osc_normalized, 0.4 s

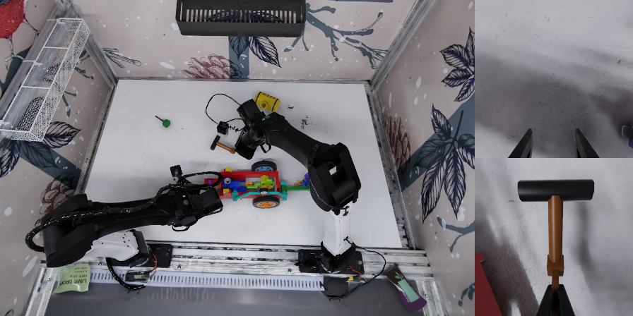R 358 -1 72, 14 41 -90, 94 -35 -1, 6. L 196 182 66, 62 30 -72, 35 -93 -9, 37. Camera -100 -22 908, 45 3 -89, 4 -100 -1

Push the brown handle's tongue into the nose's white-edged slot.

[-0.046, 0.087, 0.075, 0.204, -0.104, 0.137, 1.00, 0.210, 0.176, 0.126, -0.153, 0.139, -0.063, 0.19]
